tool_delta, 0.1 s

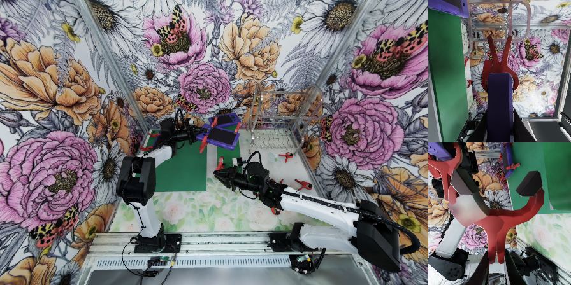R 15 566 296, -88 25 39, 19 96 -18, 18. L -48 521 517, 97 -1 23, -1 -100 0, 22. Camera 796, 0 76 65, 100 0 0

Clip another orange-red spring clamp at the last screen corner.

R499454492527494490482 L500500500500500500478
